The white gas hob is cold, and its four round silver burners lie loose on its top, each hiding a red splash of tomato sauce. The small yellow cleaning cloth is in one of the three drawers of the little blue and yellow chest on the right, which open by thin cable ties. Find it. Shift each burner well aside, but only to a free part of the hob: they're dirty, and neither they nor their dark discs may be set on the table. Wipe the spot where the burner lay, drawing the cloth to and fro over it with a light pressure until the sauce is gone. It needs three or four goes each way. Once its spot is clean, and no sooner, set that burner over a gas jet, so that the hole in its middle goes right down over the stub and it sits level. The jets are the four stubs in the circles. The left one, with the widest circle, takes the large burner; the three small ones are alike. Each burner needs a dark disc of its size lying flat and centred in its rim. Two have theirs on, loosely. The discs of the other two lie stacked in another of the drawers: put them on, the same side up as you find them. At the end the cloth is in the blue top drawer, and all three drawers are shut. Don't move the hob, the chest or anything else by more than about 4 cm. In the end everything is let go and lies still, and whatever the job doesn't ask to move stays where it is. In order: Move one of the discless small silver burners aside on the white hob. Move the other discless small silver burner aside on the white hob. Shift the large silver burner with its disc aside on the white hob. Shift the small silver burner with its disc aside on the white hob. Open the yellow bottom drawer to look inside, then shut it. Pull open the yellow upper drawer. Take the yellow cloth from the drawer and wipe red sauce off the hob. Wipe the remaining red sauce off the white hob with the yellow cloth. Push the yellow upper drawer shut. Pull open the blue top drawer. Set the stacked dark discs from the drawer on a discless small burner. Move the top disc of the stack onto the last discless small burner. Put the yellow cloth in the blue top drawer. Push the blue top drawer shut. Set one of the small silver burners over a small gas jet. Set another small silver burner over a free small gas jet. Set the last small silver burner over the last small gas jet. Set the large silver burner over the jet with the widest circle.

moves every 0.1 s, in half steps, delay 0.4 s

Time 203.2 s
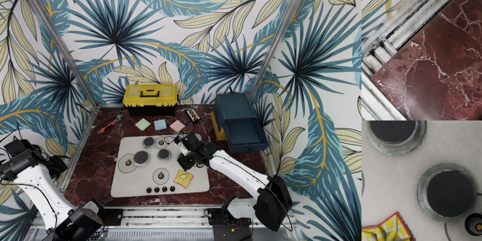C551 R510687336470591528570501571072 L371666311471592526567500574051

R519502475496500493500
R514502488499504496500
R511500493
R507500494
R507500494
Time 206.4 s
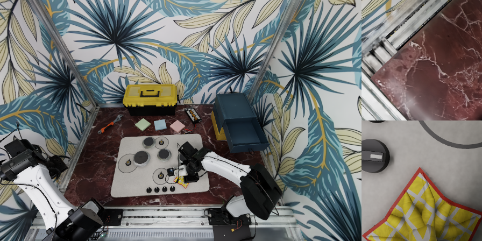C551 R507707323473596495481499598053 L371666311471592526567500574051

R497504497495496503500
R497502497
hold
hold
hold
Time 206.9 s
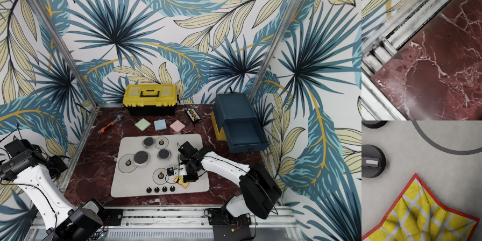C551 R506707323471595495480499598053 L371666311471592526567500574051

hold
hold
R500500502500502500494
R500500502500502500494
R500500502500502500488
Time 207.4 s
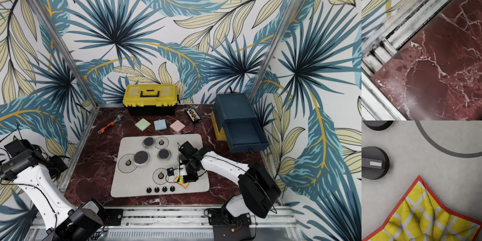C551 R506708323470595493479500598053 L371666311471592526567500574051

R500500502500502500488
R500500502500500500488
R500500502500500500488
R500500502500500500488
R500500500500500500488
R500500500500500500488
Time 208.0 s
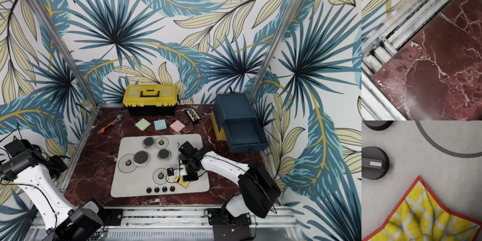C551 R506708323470595493479500598036 L371666311471592526567500574051

R500500500500500500489
R500500500500500500490
R500500500500500500494
R500500500500500500494
R500500500500500500494
